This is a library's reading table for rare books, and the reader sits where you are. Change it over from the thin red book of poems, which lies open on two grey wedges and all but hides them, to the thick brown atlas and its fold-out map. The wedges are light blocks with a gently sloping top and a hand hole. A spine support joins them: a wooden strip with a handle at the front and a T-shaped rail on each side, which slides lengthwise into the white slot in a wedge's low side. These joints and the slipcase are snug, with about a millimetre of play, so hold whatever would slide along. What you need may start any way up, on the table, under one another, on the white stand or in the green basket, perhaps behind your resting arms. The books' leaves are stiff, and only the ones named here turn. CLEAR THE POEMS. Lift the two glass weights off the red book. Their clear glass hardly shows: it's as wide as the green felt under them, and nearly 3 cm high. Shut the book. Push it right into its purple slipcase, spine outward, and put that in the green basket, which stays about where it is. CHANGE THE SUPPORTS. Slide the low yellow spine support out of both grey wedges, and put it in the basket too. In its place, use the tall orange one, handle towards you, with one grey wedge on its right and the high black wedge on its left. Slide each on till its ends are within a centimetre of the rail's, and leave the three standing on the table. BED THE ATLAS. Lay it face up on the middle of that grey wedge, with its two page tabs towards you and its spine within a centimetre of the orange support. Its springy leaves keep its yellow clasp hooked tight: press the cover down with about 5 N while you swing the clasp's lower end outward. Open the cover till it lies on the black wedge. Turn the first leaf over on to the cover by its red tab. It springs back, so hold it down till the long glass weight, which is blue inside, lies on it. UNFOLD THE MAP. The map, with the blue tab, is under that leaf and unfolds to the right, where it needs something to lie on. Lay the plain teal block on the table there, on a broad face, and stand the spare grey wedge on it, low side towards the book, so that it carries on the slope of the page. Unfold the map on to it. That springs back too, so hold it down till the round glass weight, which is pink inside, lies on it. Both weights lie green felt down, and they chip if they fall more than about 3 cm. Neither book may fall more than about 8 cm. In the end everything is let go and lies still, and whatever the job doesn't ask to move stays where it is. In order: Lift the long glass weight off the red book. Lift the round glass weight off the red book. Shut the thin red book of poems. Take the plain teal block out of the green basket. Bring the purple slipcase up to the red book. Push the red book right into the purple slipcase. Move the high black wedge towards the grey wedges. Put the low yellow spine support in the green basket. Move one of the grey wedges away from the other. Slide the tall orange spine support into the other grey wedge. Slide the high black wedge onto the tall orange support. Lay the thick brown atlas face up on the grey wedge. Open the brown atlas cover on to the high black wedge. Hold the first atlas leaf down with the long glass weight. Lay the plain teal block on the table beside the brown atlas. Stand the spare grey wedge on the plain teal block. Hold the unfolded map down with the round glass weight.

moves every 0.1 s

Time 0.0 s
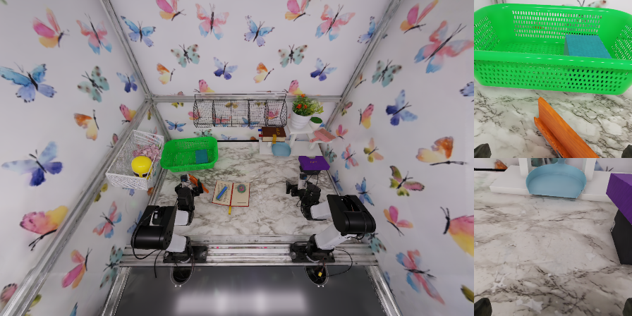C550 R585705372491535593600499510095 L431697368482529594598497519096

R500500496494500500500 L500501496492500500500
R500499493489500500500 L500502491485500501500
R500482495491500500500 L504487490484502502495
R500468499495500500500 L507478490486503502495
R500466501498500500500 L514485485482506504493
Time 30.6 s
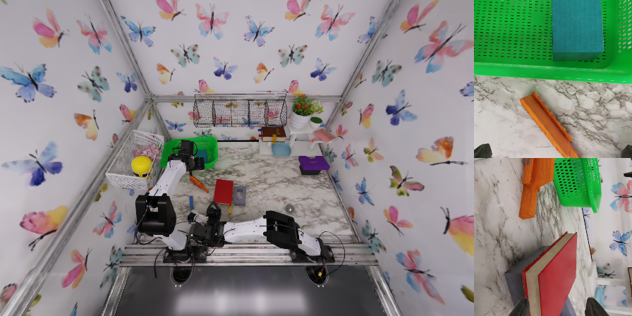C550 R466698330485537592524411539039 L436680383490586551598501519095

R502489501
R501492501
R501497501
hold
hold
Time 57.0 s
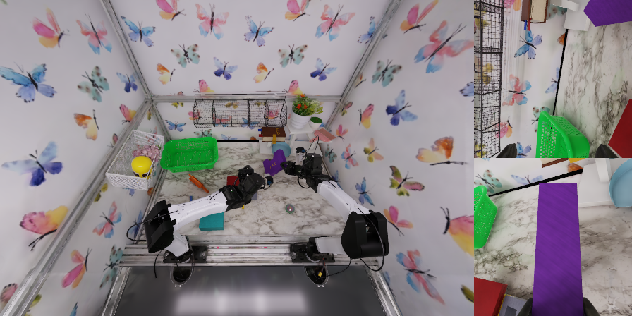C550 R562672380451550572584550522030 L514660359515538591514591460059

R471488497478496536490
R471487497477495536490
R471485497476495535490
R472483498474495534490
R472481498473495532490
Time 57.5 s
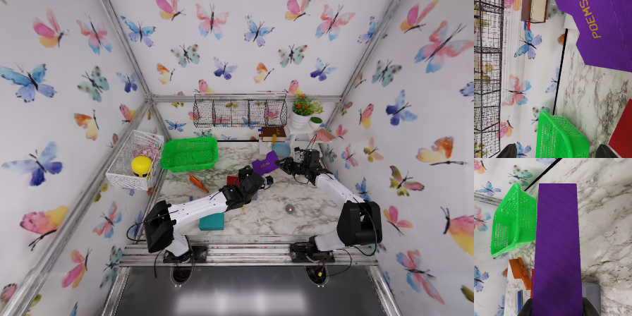C550 R553670380430544556555583502030 L514660359515538591514591460059

R473480498472494531490
R474480497471494529490
R474481497471494528490
R477483497473494524490
R480484498476495521490
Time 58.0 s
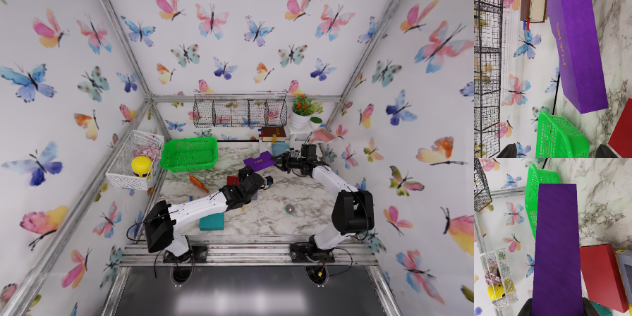C550 R547666382417536542528593476030 L514660359515538591513591460059

R484487499482496516490
R487490499486496512490
R489492498492497508490
R491492499496497505490
R492492498499497504490
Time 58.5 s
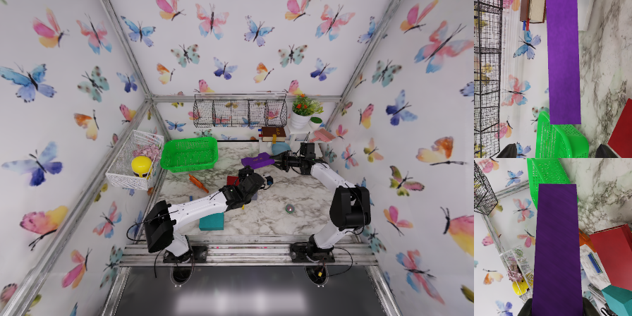C550 R545665383412532536516590459030 L514660359515538591513591460059

R492493498501496503490
R493493499502496503490
R493493499502496502490
R494493500502497502490
R496494500502498501490
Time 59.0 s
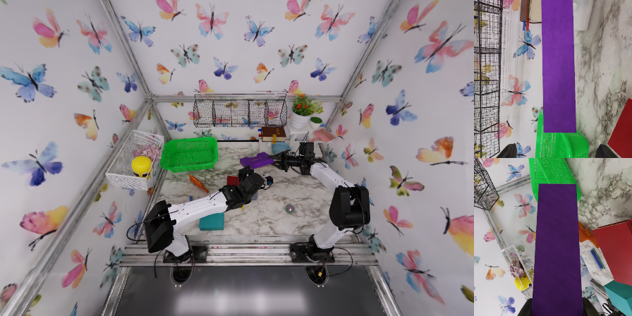C550 R544664383411531534515590459030 L514660359515538591513591460059

R498497500
hold
hold
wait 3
L500501505501502496500
L501503509501503493500
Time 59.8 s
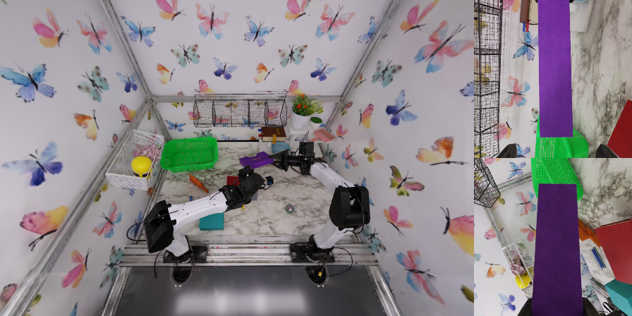C550 R543663383410530533515590460030 L515660359515538591514590460059

L501503514501503493500
L500500520502501494500
L501498521502500496500
L503502520
L503503519
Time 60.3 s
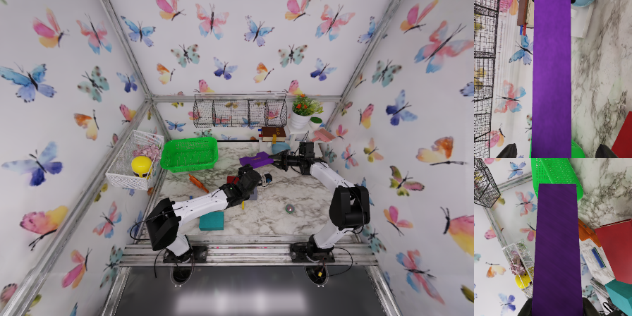C550 R543663383410530533515590460030 L515664365519539590517589458059

L503499520502500498500
L503496520503500497500
L503495519503500497500
L503494516503500498500
L502494514503500498500
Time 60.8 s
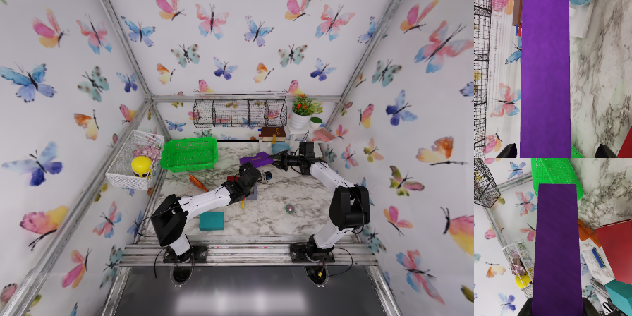C550 R543663383410530533515590460030 L516667370519539590516589458059

L501494514503500498500
L500494512502500498500
L499496511502499499500
L498498510501499500500
L498499509
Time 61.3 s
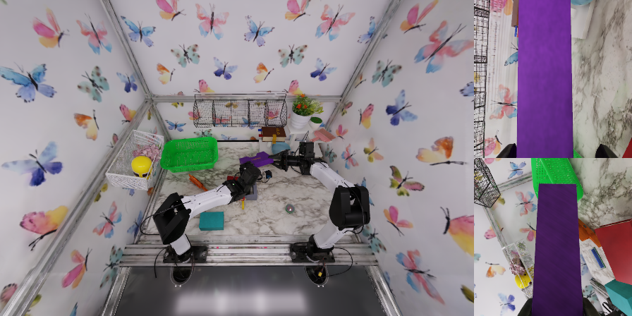C550 R543663383410530533515590460030 L517668372519539590516589458059

L497498508
L498496507
L498494506502499499491
L498494506502499499491
L498494506502499499495
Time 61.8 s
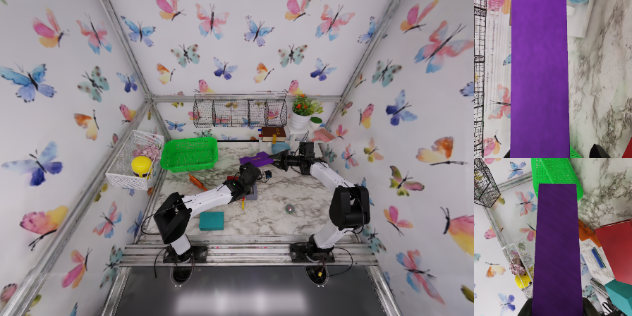C550 R543663383410530533515590460030 L517668372518540590515589458050

L498494506
L499494506
L500496504
L500498502501500499492
L500499500500500500492
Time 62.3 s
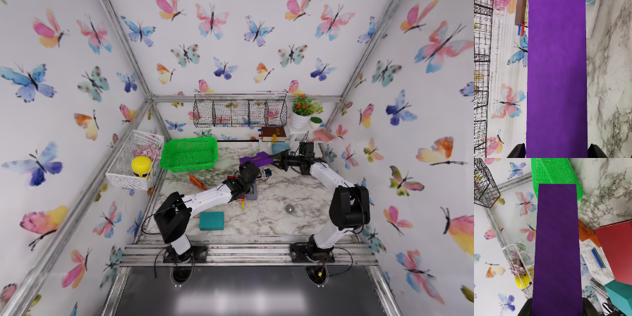C550 R543663383410530533515590460030 L516667374518538591517590459044

L499500500
hold
hold
hold
L500501499500500500460
L500501499500500500460
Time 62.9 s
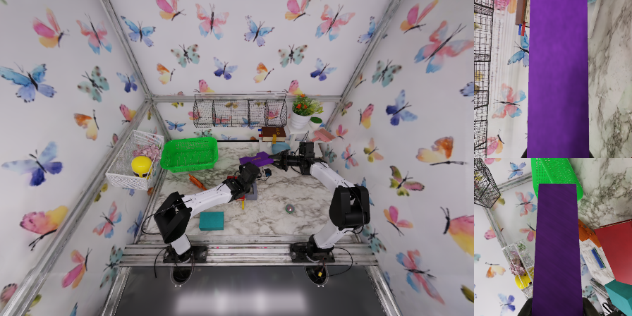C550 R543663383410530533515590460030 L516667374518538591517590459030

L500501500500500500471
L500501500500500500470
L500501499500500500470
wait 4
R500501497498500500527
R499502495496499500527
R512499487494498501524
R522496482493498501500
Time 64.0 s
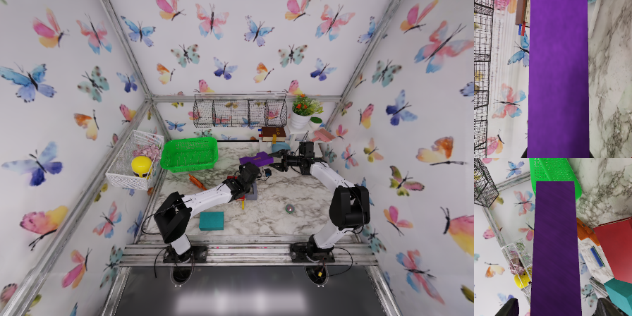C550 R544663382410531532516590458055 L516667374518538591517590459030

R523495480493498502500
R525491482496499502500
R520486481498498502500
R518483483500498502500
R517482484
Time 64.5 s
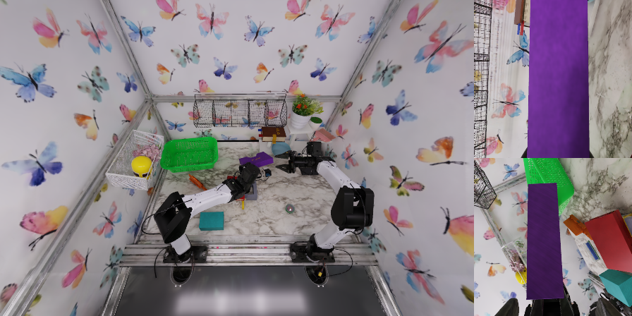C550 R552663379411532531516588455055 L516667374518538591516590459030

R513485485
R510487487501499502500
R509488490502499502500
R509488492503500502500
R510487494504500502500
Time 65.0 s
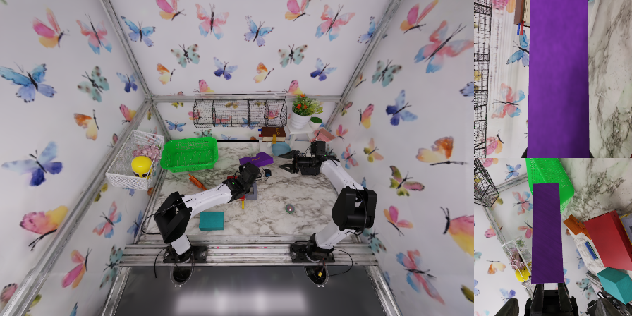C550 R556661378411532532516589457055 L516667374518538591516590459030

R510486494504500501500
R508487494504500502500
R505488493502499502500
R503490492
R502490492
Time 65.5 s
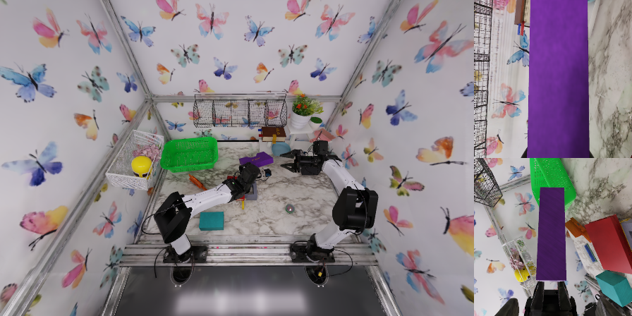C550 R558660379411531533517590460055 L516667374518538591517590459030

R502491492
R502492492
R502493493
R501494494
R500497496
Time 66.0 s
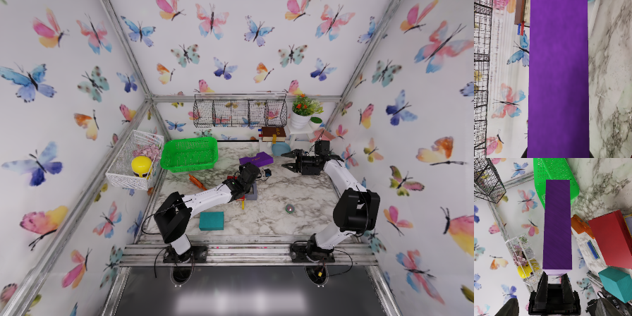C550 R559658377410530533515591461055 L516667374518538591517590459030

hold
R500502500
R500502500
R500502501
R500502501
R500502501
R500502501
R500502501
R500502501
R500502501
R500502501
R500502501
R500502501
R500502501
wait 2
R500502500
L489497498498501502490
L478494496496502504490
R500501502502500500500 L467482496496502503490
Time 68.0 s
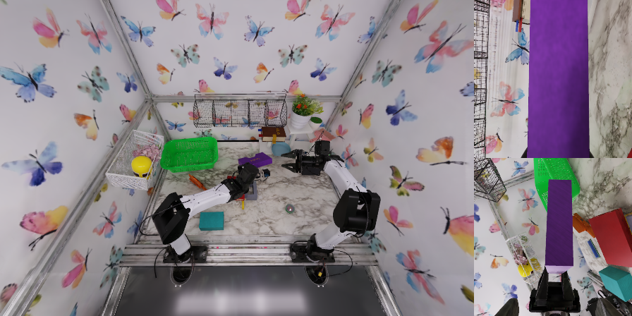C550 R558658377410529533515591461055 L513667373518539590516589458030

R500501503504500499500 L461470497497502502490
R493506501515495498500 L465468498499502501490
R486511499524490496500 L472473497499503501490
R479517496533486494500 L481487497497504502490
R473517493538482493500 L487496496496504503490
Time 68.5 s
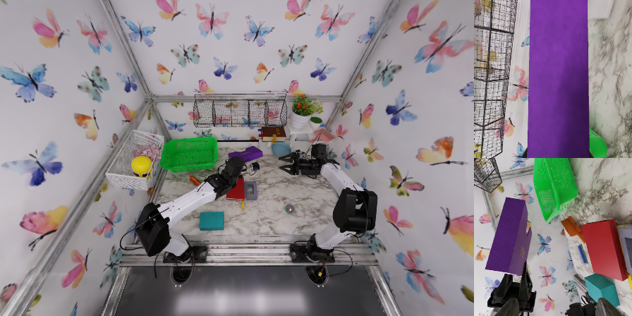C550 R556663376409528532520594474055 L501655374517538591519589459030

R471518492540480493506 L490507492490503494490
R471518492541480494506 L490513487485501485490
R472521493541480494506 L487517484480499476490
R471524492540480494500 L485521481477497470490
R472524493541479494500 L486522480476496467490
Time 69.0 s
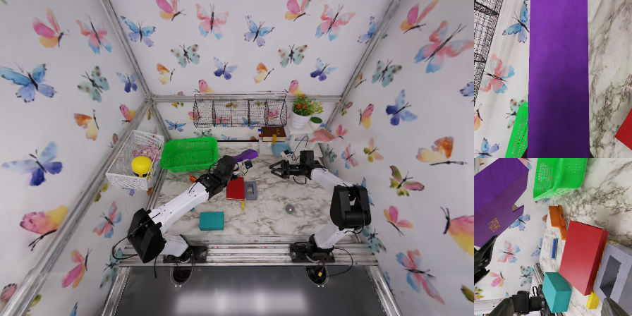C550 R544674371405526520530592525063 L494659371523549584538575446030

R472524492541479494500 L488522480475496466490
R472524492541479494505 L490520480476496465490
R472525491541480494505 L490519480476496464490
R472525492541480493500 L491517480476497464490
R473526494541480493500 L493513481477498463490
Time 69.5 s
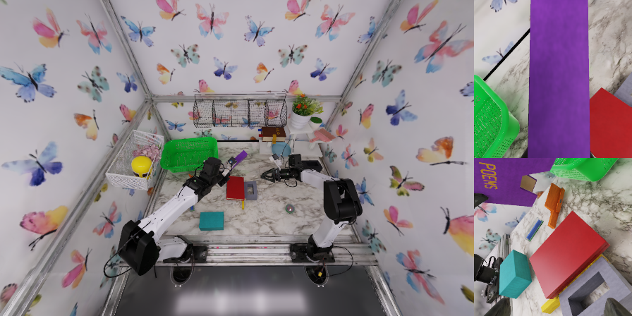C550 R533684367404528507524567570067 L485666366537557573569536437030

R473528495541481492500 L494512481478498463490
R473528496541481492500 L494512480478499463490
R473526497541481492506 L494509481479499463490
R473526498541481493506 L494506482479499463490
R476523499537483494505 L495505482480500463490
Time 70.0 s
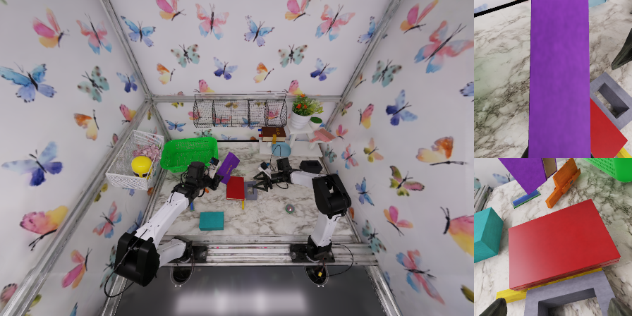C550 R523696363407536497508528596073 L477673361553557563581487443030

R478521499533485495500 L495504482481500463490
R483515498525488496500 L494505482481500464490
R486512498518490497500 L493503482482501464490
R492507499511494498500 L493502483483501464490
R495505501507497499500 L492501482483501464490
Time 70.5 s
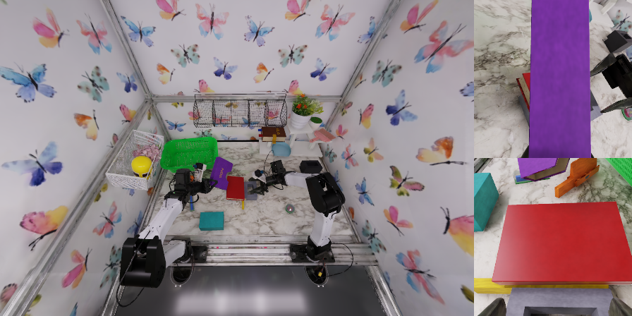C550 R518702361409541494496504600074 L469680357568547556572442462030

R497502502504498499500 L492500482484501464490
R497502502 L491500483485501465490
R497502501 L491501484485501465490
R497502500 L489503485484501466490
R497502500 L489504487486501470490
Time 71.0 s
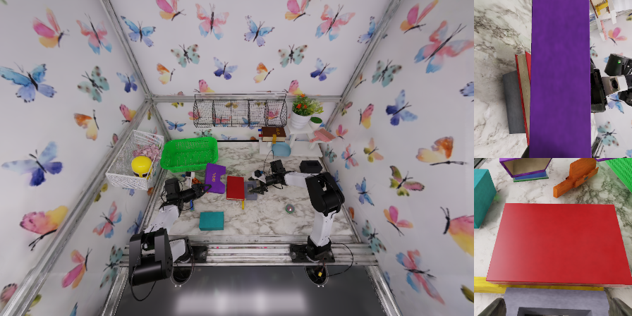C550 R518702361409541495495500600074 L461686352578530555544411485030

R498502499 L489502489489501473490
L493507491493502480490
L495514493496502485490
L499517496499502491490
L502517497501502494490
